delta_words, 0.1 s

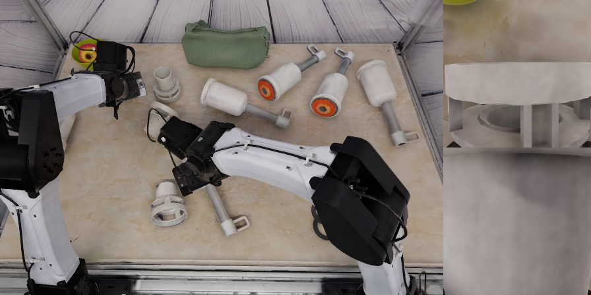R -50 658 267, -9 98 20, 90 0 43, 85. L -302 658 541, -21 78 59, 94 0 34, 79. Camera 695, -1 88 47, 100 1 0

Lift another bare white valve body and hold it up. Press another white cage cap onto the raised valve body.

R left 1 up 2 away 2 tipaway 0 close 3 L right 1 down 2 away 1 tipaway 0 close 4
